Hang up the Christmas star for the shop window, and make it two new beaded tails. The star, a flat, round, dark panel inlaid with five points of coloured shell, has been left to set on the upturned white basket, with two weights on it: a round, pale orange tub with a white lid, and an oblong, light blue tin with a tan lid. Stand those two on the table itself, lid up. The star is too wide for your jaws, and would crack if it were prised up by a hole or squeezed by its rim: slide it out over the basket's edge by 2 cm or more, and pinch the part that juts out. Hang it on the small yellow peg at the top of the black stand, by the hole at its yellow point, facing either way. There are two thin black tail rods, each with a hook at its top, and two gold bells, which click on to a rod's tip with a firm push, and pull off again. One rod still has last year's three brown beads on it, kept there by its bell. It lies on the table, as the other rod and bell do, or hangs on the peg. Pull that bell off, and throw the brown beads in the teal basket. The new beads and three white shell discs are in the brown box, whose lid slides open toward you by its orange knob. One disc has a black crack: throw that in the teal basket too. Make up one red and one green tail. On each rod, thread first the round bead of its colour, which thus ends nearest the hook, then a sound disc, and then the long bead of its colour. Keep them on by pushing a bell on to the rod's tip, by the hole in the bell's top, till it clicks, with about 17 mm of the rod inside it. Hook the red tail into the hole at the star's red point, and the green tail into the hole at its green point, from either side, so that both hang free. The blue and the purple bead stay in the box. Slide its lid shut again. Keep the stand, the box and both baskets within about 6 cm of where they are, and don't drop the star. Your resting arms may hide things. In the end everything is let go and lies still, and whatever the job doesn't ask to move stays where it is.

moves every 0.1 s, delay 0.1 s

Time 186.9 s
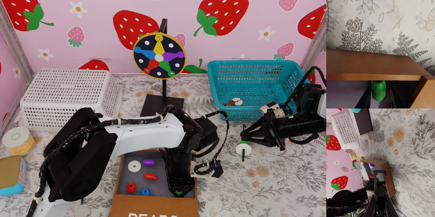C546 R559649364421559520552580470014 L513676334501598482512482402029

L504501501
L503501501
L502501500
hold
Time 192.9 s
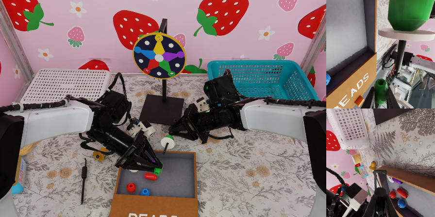C546 R508652371421559519553580471014 L500650339581549468553415504017

L503488506503500495490
L502491504503500496504
L501494502502500498500
L501496502
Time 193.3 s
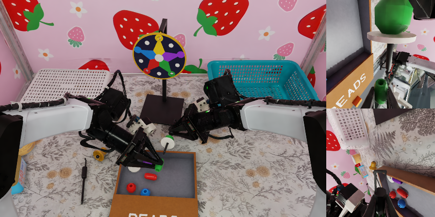C546 R508652371421559519553580471014 L500648340583547469550414504017

L500496501
L500497501
L500498500502500500490
L500498500
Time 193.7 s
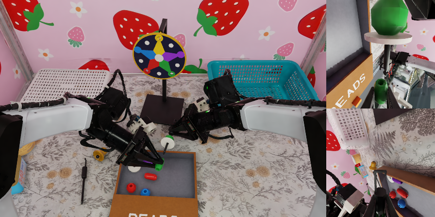C546 R508652371421559519553580471014 L500647340583547469550413503018

L500498500501500500504
hold
L500500500500500500490
hold
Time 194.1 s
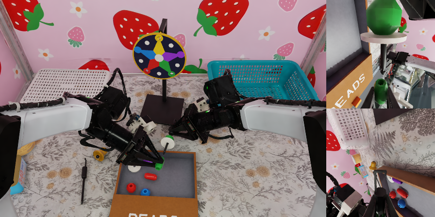C546 R508652371421559519553580471014 L500646340583546469549413502018

L500501500500500500504
R499500499 L499501501
R498500498499500500490 L498500502
R497500497498500500490 L497500503500499500490
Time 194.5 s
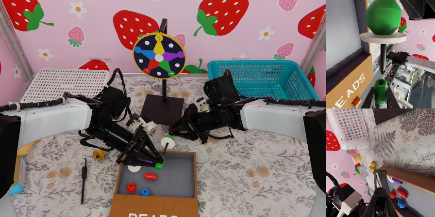C546 R508652371421559519553580471014 L500646340583546469549413502018

R496501496 L497500504
R496500497 L498500503499498500504
R496500497 L499500502
R498501498
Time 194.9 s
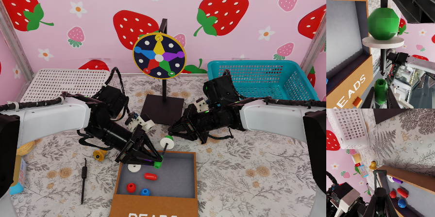C546 R508652371421559518553580470014 L500646342584546471549413502018

R498500498 L499501500499499501490
R498500499
R498500498 L499501500499499501504
hold
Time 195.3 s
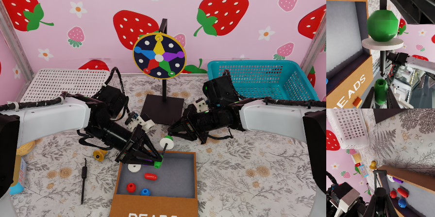C546 R508652371421559518553580470014 L500646342584546471549413502018

hold
L499501499499500500490
L500501499
L500501499499500500504
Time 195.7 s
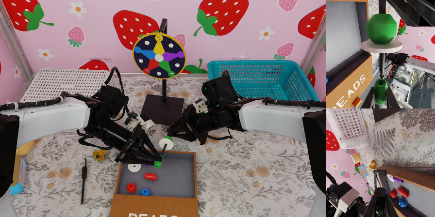C546 R507652370421559518553579469014 L499646342584546471549413503018

hold
L500501499499500500490
R501500501499501500490
L500501500500500500504
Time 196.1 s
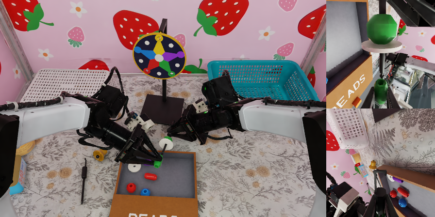C546 R507652370422559518553579469014 L499646342584546471549413503018

R502500502498502500490
R503500502498503501490 L500501500500500500490
R502499502498502501490
R502499502 L500501500500500500504
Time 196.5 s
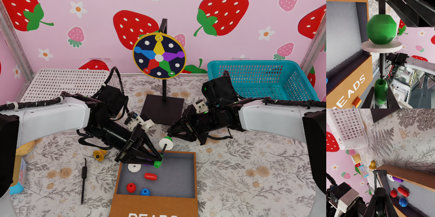C546 R508652370422560518552578467014 L499646342584546471549413503018

R502499502
R502499502
R502499502 L499501500500500500490
hold
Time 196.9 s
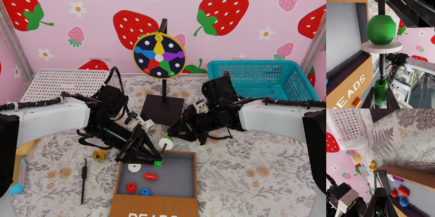C546 R508652370422560518552578466014 L500646342584546471549413503018

R499499499 L500501500500500500504
R497500497500499500490
R496500496 L500501500500500500490
R496499496
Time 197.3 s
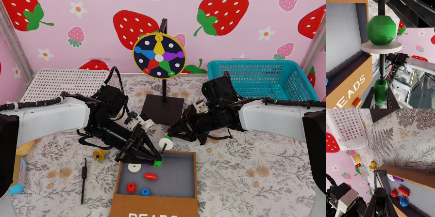C546 R508652370422560518552578465014 L500646342584546471549413503018

R496499496 L500501500500500500504
R495499496500498500490 L499500501
R495500496 L499500502500499500490
R495499496 L498500502
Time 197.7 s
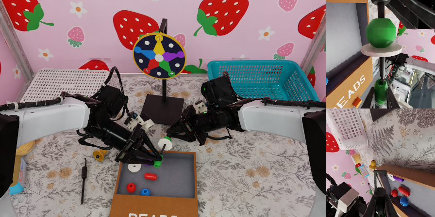C546 R507652370422560517552578465014 L499646342584546471549413503018

R495499495499499500490 L498500502500499500504
R494499495 L498500502
R494499495498500500490 L498500503
R494499494497500501490 L498500503500499500490
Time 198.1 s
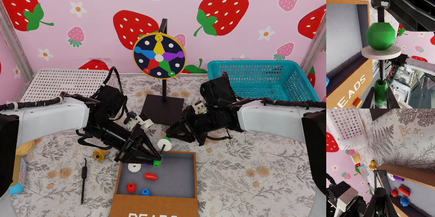C546 R506652369422560517552578465014 L499646343584546472549413503018

R495499495 L498500502
R496498496 L499501502500499501504
R496498496
R496498496 L499501501500500501490
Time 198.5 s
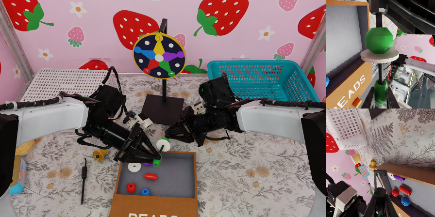C546 R506653369422560517552577463014 L499646343585545472548412504018

R496498497
R497498497 L499501501500500501504
R498498498
R499498499 L500501501501500501490
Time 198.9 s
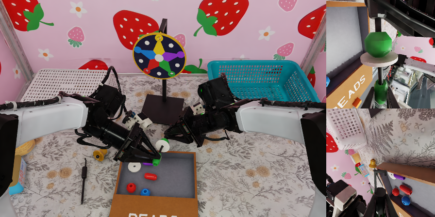C546 R505653368422560516552577463014 L499646343585545473548412504018

R499498499
R499498499 L500501501501500501504
R499498499
R499498499
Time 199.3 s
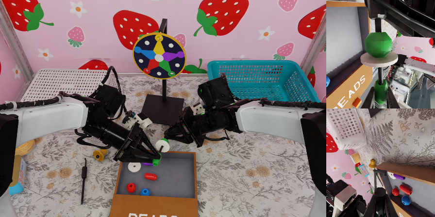C546 R505653368422560516552577462014 L499646343585545473548412504018

R499498499 L500501501501500501490
R499498500 L501501501
R499498500 L500501501501500501504
L501500501
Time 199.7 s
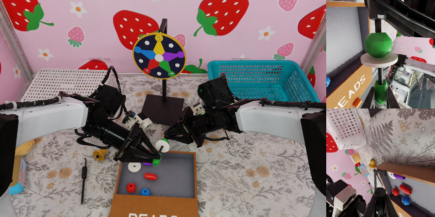C546 R505653368422561516552577462014 L498646343585546473548412504018

R499498500 L500500500
L502501506499502500490
L503502513498503500490
L504503511498503499504
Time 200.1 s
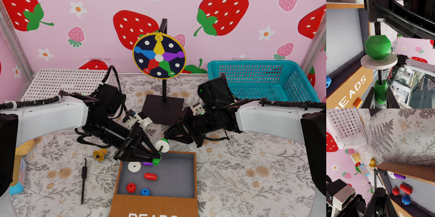C546 R505652368421560515552577462014 L499646344584547472549413503018

L503504511498503499500
L503504512498503498500
L503504514497503498490
L503503511499502497490
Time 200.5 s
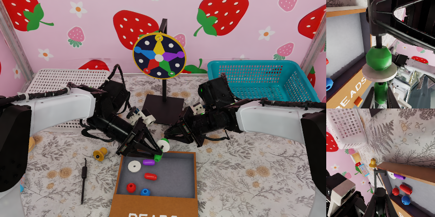C546 R505652368422560516552577463014 L500647347582548468551414504018

L502503509499502497504
L502503509499502497500
L503503512499502496500
L503503512499502496490
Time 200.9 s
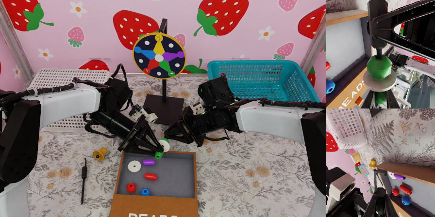C546 R505652368422560516552577463014 L500647350581548466552415504018

L502503510499502496490
L502502507499501496504
L501501505499501496500
L501501504499500496500
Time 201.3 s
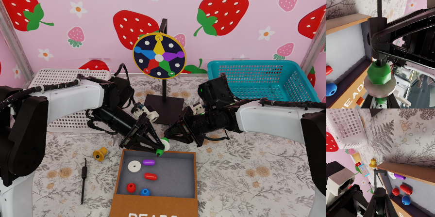C546 R505652368422560516552577463014 L501648352581547464552414503018

L502501504500500496490
L502502504500500496490
L502502504500500497504
L502501503
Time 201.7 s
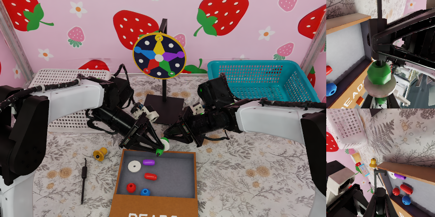C546 R505652368421560515552577463014 L501648352581546464550414504018

L501501502
L501501501501500499490
hold
L501501500500500500527
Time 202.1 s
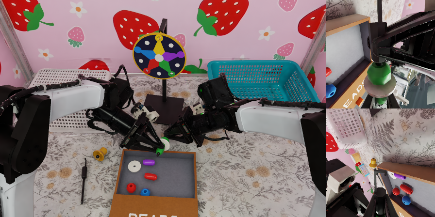C546 R505652368422560515552577463014 L501648352582545464549413504018

L500501500500500500527
L500500499500500500519
R504504502 L499498496
R504504502 L499498496
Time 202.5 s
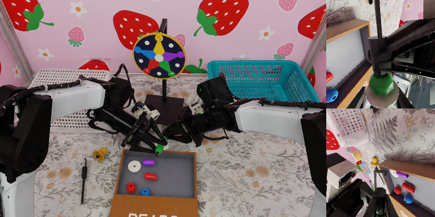C546 R504651368420559514551578463014 L502649354582545465548412501043

R504504502 L498498495
R504504502 L489493499497500501500
R504504502 L480488503497500501500
R503504501 L472486507499500503500
R503504501 L470488510501501505500
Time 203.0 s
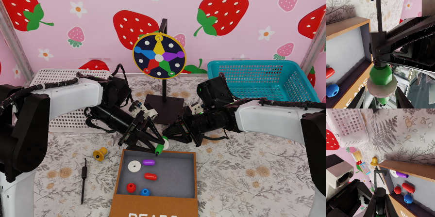C546 R504651368420559514551578463014 L499646355582545465548412502043

R502503500 L470498506502504511500
R502503500 L471506503504507515500
R501502499 L469512502505509520500
R501502499 L468515502507510522500
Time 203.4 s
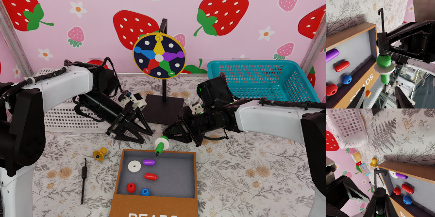C546 R504652368421560515551577463014 L491644359578553466555416496043

R501502499 L466516503507510524500
L465516504508509525500
L463517505508509525500
L463517506508509526500
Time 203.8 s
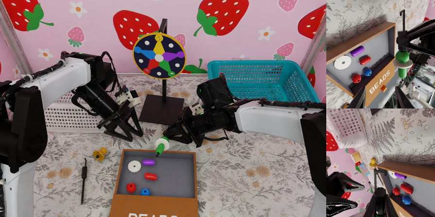C546 R504652368421560515552577463014 L483647362563570467569430483043

L463517506508509526500
L463517507509509526500
L463516507509509526500
L464515508510509526500
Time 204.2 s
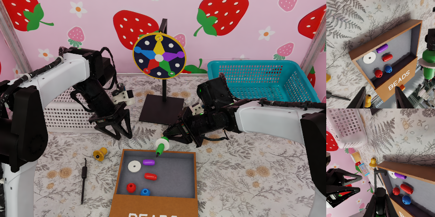C546 R504652368421560515552577463014 L474651365543585471581449470043

L464513510511509526500
L464512512512509526500
L464511513513510525500
L465510513513510525500
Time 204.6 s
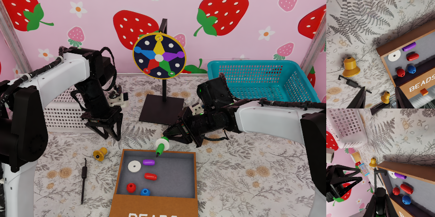C546 R504652368421560515552577463014 L464656368521595477587471460043

L474506508509507519500
L477506507509506517500
L481507507508505514500
L483507505507505512500
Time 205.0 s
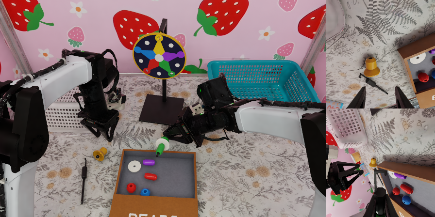C546 R505652368421560515552577463014 L457660370503599484587489453043

L488505505507503509500
L492504505506502506500
L495504503505502504500
L497503503504501503500
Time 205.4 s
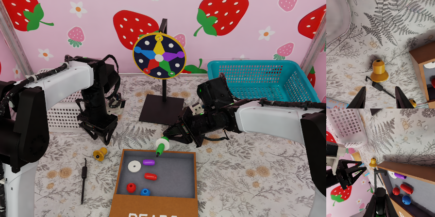C546 R505652368421560515552577463014 L455664371497599486587496450043

L497503502504501503500
L497503501503501503500
L497504500503501503500
L497501500503501503500
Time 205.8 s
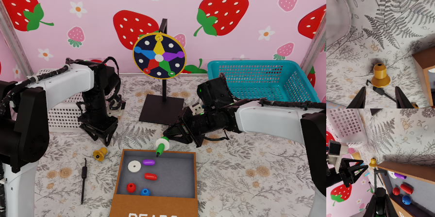C546 R505652368421560515552577463014 L454666371496599488586497450043

L497499500503501503500
L498497501503501503500
L498496500502500503500
L498496500502500503500
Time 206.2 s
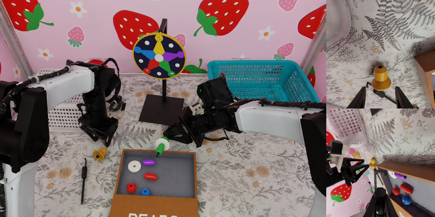C546 R505652368421560515552577463014 L454667372496599488586497449043

L497496499502500503500
L497496499
L498496499
L499495501
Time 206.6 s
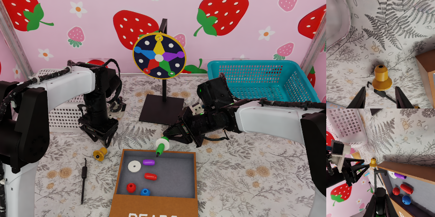C546 R505652368421560515552577463014 L454668371494599489586499448043

L500496501
L500498500
hold
hold
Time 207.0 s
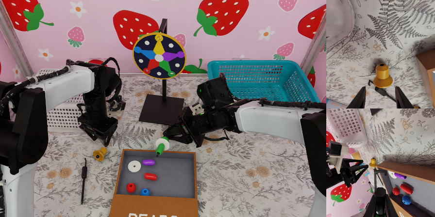C546 R505652368421560515552577463014 L454666372493599490586501449043

hold
L501506499499498499500
L502513498499495499500
L503519497499494499500
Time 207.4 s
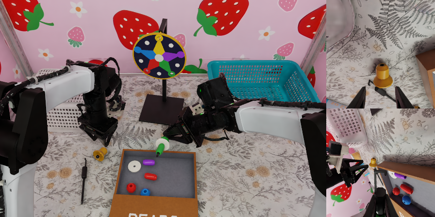C546 R505652368421560515552577463014 L454667371493599490586501450043

L503521498500494499500
L503516500500496499500
L503516502
L503516503
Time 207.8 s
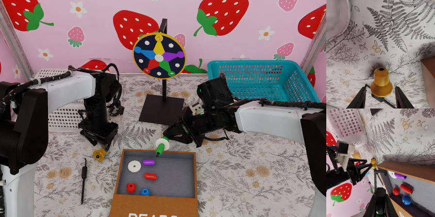C546 R505652368421560515552577463014 L453671370493599490589501454043

L503517501
L502518500
L502518500
L502519499
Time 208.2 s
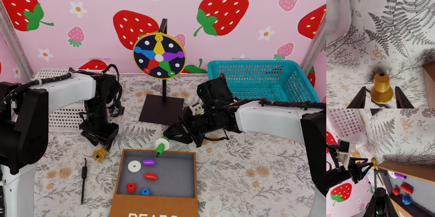C546 R505652368421560515552577463014 L454673371494599492589502455043

L502520499497500499500
L502521498496500499500
L501520497496500500500
L501519497496500500500
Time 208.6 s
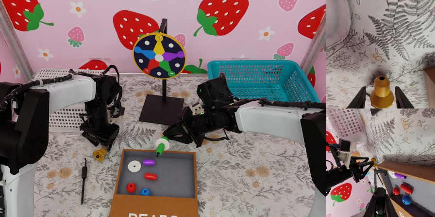C546 R505652368421560515552577463014 L454674372494600493589502455043

L501517496496500500500
L501516497496500500500
L501515496496500500500
L501515496495500500500
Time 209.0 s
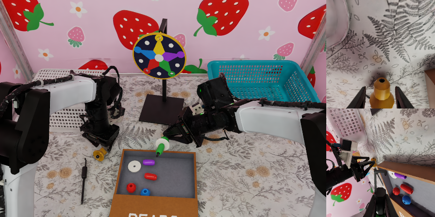C546 R504652368421560515552577463014 L454675372494600493589502455043

L501513496496500500500
L501508497
hold
hold
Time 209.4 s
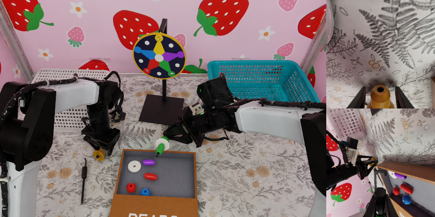C546 R504652368421560515552577463014 L454679371494599489589501455043

hold
hold
hold
L500499500500500500475
L500499500500500500475
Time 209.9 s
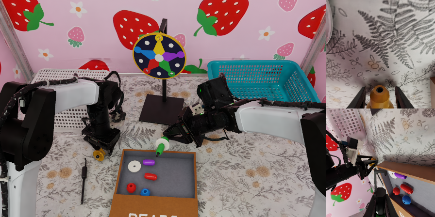C546 R504652368421560515552577463014 L454679371494599489589500455038

L500499500500500500486
L500499500500500500494
L500499500500500500494
L500499500500500500494
R508499506504498500490 L500484500500500500504
R515498513508497499490 L500469500
